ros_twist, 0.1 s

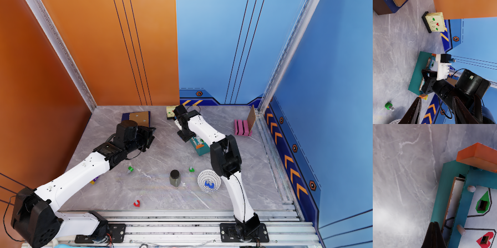R 464 -72 78, 33 -4 -94, 61 -75 24, 0. L 363 96 235, 75 -43 -50, 44 -25 86, 40. Camera -134 -58 879, 65 0 -76, 0 -100 0

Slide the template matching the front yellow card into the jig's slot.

right_twist: {linear: {x: 0.012, y: -0.035, z: -0.005}, angular: {x: 0.00, y: 0.00, z: 0.00}}
right_gripper: {position: 0.000}
left_twist: {linear: {x: 0.000, y: 0.000, z: 0.000}, angular: {x: 0.00, y: 0.00, z: 0.00}}
left_gripper: {position: 0.040}
